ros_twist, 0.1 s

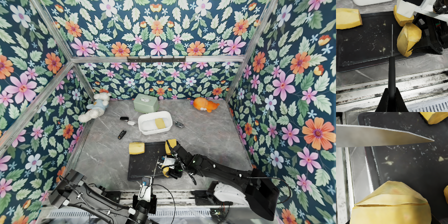R 134 -59 74, 9 59 -80, 98 -21 -4, 64. L 12 25 145, 70 -17 -69, -18 -98 6, 9. Camera -112 -63 889, 63 0 -78, -1 -100 -1

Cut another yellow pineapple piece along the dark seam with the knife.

right_twist: {linear: {x: 0.000, y: 0.000, z: 0.000}, angular: {x: 0.00, y: 0.00, z: 0.00}}
right_gripper: {position: 0.061}
left_twist: {linear: {x: 0.019, y: -0.050, z: 0.008}, angular: {x: -0.03, y: 0.04, z: 0.07}}
left_gripper: {position: 0.001}
